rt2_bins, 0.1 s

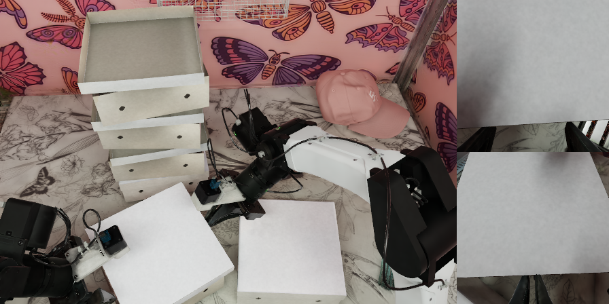R 265 24 118, -31 67 -67, 86 49 10, 8. L 142 211 122, 28 -43 -86, -86 -51 -3, 74. Camera -117 1 803, 62 -1 -78, 0 -100 1

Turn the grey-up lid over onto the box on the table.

0 128 128 128 128 128 128 236 128 128 129 128 128 128 51
